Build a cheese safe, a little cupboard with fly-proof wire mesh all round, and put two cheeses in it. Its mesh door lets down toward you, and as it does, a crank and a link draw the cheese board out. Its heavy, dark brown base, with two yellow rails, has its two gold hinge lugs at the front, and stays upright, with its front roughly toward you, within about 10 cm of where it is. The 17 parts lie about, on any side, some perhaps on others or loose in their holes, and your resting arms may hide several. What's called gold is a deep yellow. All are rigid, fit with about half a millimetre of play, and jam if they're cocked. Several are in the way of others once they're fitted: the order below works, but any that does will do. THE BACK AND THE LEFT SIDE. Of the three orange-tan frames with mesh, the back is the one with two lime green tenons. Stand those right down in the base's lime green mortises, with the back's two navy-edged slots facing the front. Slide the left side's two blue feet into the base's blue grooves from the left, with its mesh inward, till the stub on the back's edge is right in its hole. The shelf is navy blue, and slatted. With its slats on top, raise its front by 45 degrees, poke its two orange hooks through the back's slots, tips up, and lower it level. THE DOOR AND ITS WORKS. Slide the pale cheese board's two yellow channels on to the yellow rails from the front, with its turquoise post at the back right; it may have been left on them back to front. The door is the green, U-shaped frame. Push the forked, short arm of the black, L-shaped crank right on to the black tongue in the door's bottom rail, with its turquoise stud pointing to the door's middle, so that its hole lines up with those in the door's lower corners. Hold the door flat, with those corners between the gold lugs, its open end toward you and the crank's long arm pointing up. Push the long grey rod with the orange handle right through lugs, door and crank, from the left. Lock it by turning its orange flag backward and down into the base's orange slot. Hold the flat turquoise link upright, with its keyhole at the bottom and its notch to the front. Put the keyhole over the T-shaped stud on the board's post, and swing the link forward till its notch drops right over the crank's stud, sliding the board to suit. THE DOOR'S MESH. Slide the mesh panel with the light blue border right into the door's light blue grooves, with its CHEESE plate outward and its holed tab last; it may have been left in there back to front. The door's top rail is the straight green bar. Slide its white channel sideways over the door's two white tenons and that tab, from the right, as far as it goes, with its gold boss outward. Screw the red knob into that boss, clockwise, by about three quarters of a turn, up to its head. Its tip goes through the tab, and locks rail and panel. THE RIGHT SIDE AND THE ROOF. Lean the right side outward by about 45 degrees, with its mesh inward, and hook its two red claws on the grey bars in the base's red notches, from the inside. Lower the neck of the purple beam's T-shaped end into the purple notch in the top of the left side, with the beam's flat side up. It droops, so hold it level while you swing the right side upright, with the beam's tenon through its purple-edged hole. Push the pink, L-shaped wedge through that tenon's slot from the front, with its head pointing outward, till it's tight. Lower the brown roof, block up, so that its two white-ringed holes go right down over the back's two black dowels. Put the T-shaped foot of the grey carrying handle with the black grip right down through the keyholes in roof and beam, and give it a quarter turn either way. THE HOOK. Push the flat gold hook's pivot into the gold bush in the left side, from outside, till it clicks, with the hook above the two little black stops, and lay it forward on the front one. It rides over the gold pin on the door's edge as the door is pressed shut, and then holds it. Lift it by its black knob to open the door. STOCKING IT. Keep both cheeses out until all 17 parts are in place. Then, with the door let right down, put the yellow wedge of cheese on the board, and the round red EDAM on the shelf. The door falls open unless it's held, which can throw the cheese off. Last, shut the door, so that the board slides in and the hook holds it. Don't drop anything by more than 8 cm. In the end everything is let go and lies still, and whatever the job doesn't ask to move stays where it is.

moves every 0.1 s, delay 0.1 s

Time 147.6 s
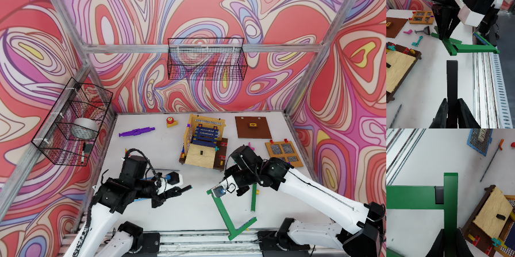C551 R526677322445583512453457577014 L489665308582556509510501400012

R483482498516474509490 L528500471498524496490
R484481498516474509490 L530499473499524495490
R484481498517474508490 L531497475499524494490
R484480499517475508490 L532496477499523493490
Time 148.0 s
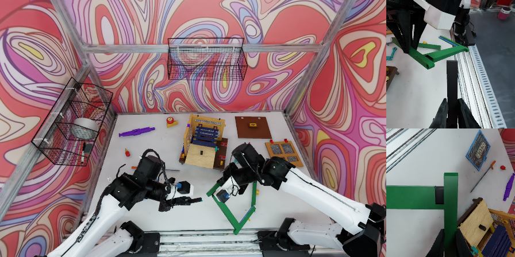C551 R524674323440579511441447561014 L497666301583555490488500401012

R484482498516477508490 L531495479499521493490
R486485498513481507490 L525495483499517493490
R489489498508486506490 L521493486499514494490
R491492498505490505490 L518493489499511494490
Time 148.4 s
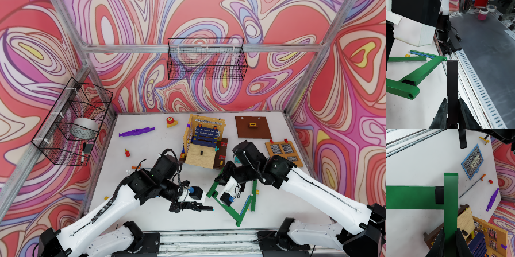C551 R522671323436576511434438542014 L506667297581553473468499405012

R492493498503493505490 L517494490498510495490
R492495497501495505490 L513496490498509496490
R493495497501495505490 L511497491497508497490
R493495497500496504490 L510497491497507497490
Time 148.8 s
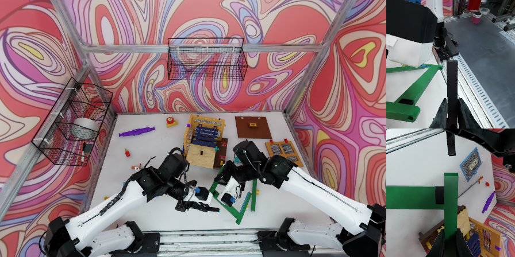C551 R521669323434574510434435538014 L512666296580550466461501408012

R495497498500496503490 L509497491497507497490
R496498498500498502490 L509497491497507497490
R498499499 L508497491498507498490
L505497491498505498490
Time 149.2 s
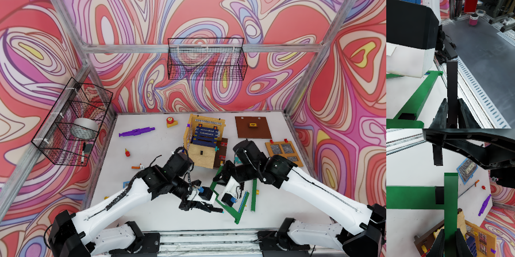C551 R520668323431572509434433535014 L514666296579549463457501410012

L501497491498504499490
R500502500 L499498492497503499490
R500502500 L499498492497503499490
R500502500 L499498492497503499490
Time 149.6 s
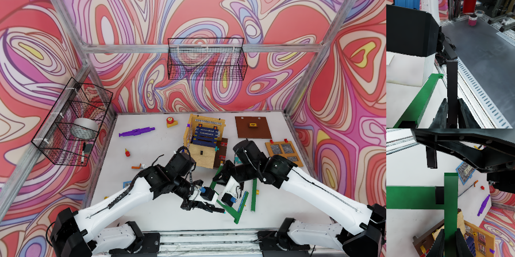C551 R520668323431572509435433535014 L516666295579548462456502410012

R501502500 L499499492497503500490
R501502500 L499500494498502500490
R501502500 L498501496
R500502500 L498501498
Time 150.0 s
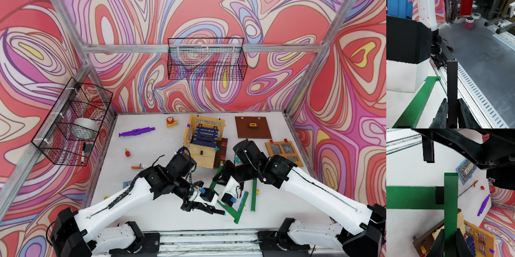C551 R520668323431572509435433535014 L516665294579547459454501411012

R501502500 L499502499
R501502500 L499502500
R501502500
hold
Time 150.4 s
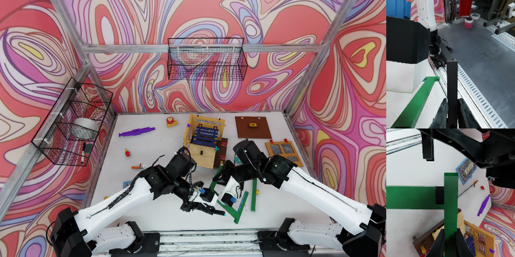C551 R520668323431572509435433535014 L515665293578546459453501412012

hold
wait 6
L501500505
L501500508500499501490
L502499510
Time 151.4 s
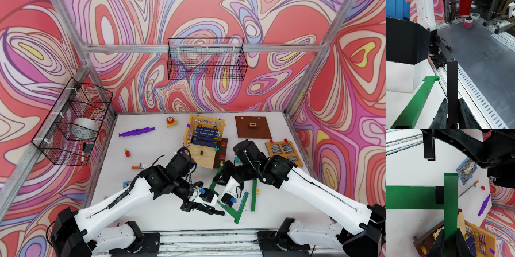C551 R520669322431572508435433535014 L515666294578547458453500412012

L503496510
L504493511501499500490
L504493510
L504493511501499501490
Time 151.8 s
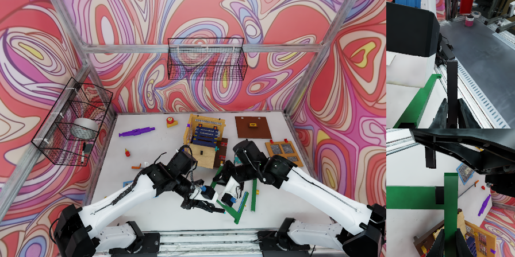C551 R520669323431572509435433536014 L516666296578548459454499411012

L503494511
L502495508
L501496506
L501497504
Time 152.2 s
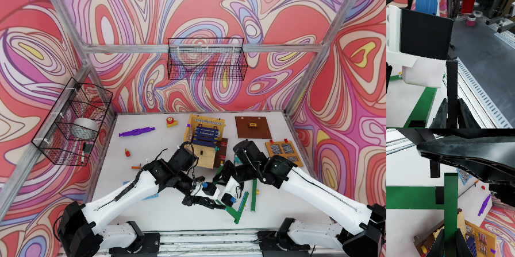C551 R520669323431572509435433536014 L516666298577549459454499411012

L502496504
L502496504
L502496504
L501497504
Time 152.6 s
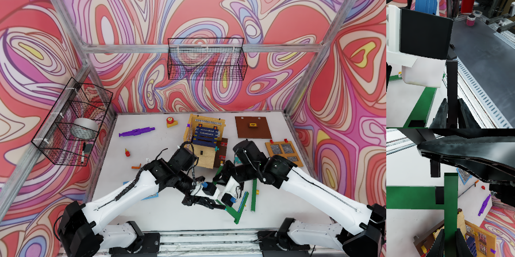C551 R520669323431572509435433536014 L516665298577549459454499411012

L501499502
L501499502
L501499502
L501499502
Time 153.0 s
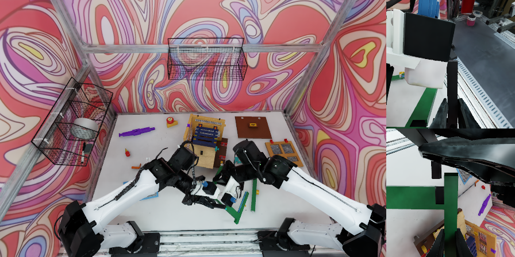C551 R520669323431572509435433536014 L517665298577549459454499411012

L501499502
L501499502
L501499502
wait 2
L498498499501501499490
L496497497502501498490
L495497496
L495497496
L495497496
L496498497
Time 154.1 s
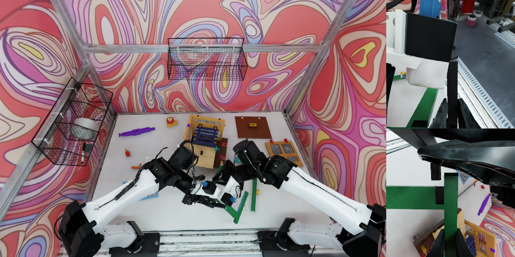C551 R520668323431572509435433536014 L516665299577549460454500411012

L498498499
L498498500
L499498502
R501501499 L500497502
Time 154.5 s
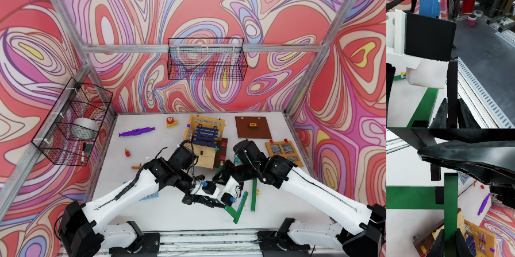C551 R520668323431572509435433536014 L516665299577549460454501411012

R501501498 L500497502
R501501498 L500497501
R501501498 L499497500
R501501498 L499497500
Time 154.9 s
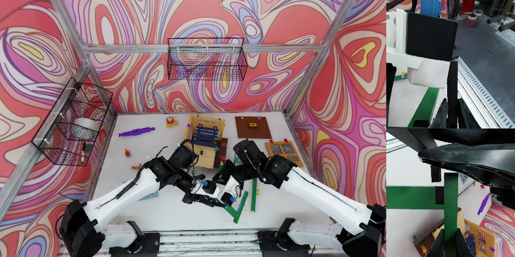C551 R520668323431572510435433536014 L517665300577549460453501412012

L499497500
L499497500
L499497500
L499497500
L499498499
L500498499
L500498499
L497497497
L495497495501501499490
L494497495
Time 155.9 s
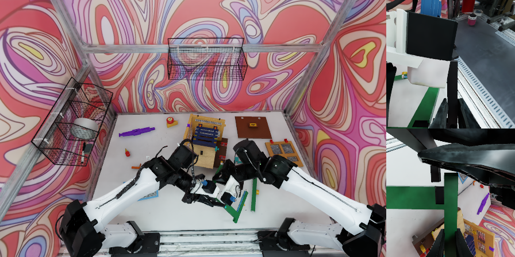C551 R520668324431571510436432536014 L516665300577549460453501411012

R501501498 L494497495
R501501498 L495497495
R501502498 L497497496
R501502498 L498497498
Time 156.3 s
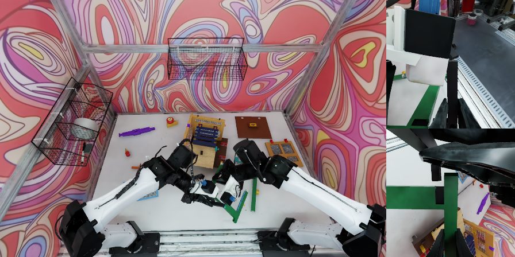C551 R519668324430571510436432536014 L516665300577549460453501412012

R501502498 L499497500
R501502498 L500497501
R501502498 L501496501
R502502497 L501497501
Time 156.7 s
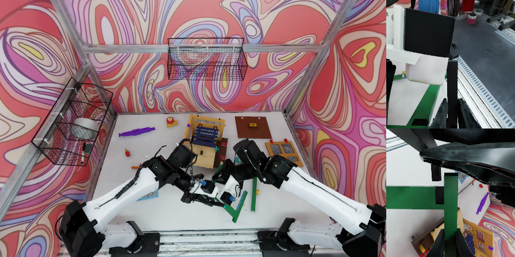C551 R519668324430571511437432536014 L515665300577550460453501412012

R502502497 L502497501
R502502497 L502497501
R502503497 L502497501
R502503497 L502497501
R502502497 L502497501
R502502497 L502497501
R502502498 L501497501
R502502498 L501497501
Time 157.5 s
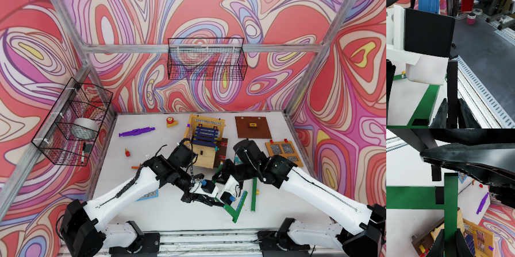C551 R519667324430571511437432536014 L515665300577550459453501412012

R502503498 L499496498
R502503497 L497496496500501499490
R501503498 L495496494
R501503497 L495496495
R502503498 L495496495
R502503498 L497496497
R502504497 L498496498
R502504497 L499496500
R502505497 L499497501
R502505497 L500497501
R502505497 L500497502
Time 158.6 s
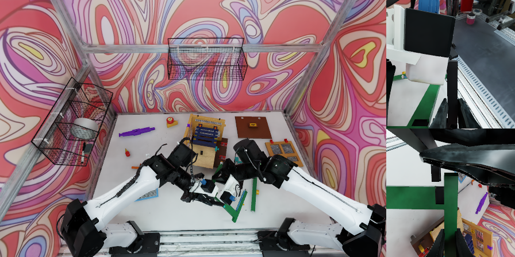C551 R519667324430570511437431536014 L515664300576550459452501412012

R502505497 L500497501
R502505497 L500497501
R502505497 L500497501
R502505497 L500497501
R502505497 L500497501
R502505497 L500497501
R502505497 L500497501
R502505497 L500497501
R503505497 L501497502
R502505497 L501497503499499499490
R502505497 L501496504
R502505496 L501496504
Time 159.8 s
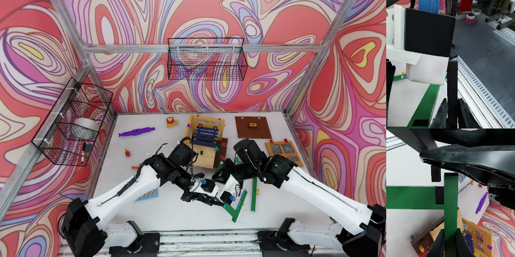C551 R519667324430570511437431536014 L515664301576550458451501413012

R502505496 L502496505
R502506496 L502496506
R502506496 L502495506
R502505496 L502495507500498497490
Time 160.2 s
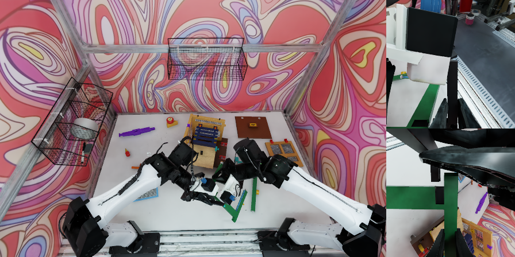C551 R519667324430570511437431536014 L515664301576550458451499413012

R502505496 L503495507500498497490
R502506495499498498490 L503495508500498497490
R502506495499498498490 L503495507500498497490
R502506495499498498490 L503495507500498497490
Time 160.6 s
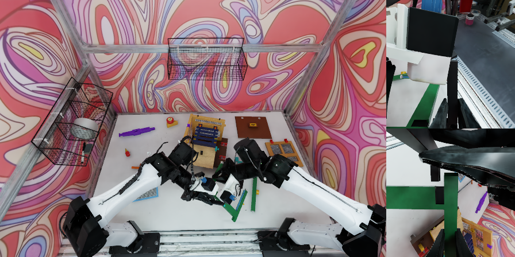C551 R519667325430570512437431537014 L515664301576549457451499413012

R501506494499497498490 L503495507501498497490
R501506494499497498490 L503495507501498497490
R501506494499497498490 L503495507501498497490
R501506494499497498490 L503495507501498497490
R501506494499497498490 L503495507501498497490
R501506494499497498490 L503495507501498497490
R501506494499497498490 L503496504501499498490
R501506494499497498490 L502497502501500499490
R501506494499497498490 L502499501
R501506494499497498490 L501500500501500500490
R501506494499497498490 L498498496501500498490
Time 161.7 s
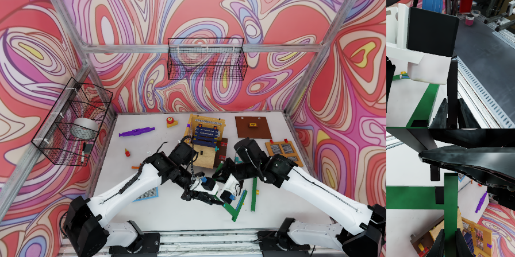C551 R519667325430570512437431537014 L515664301576549457452499413012

R501506494499497498490 L497497493500500497490
R501506494499497498490 L495496490500499496490
R502506494499497498490 L495495490500499496490
R502506494499497498490 L495495490500500497490
R502507495500497497490 L495497490
R503507495500497497490 L497498493
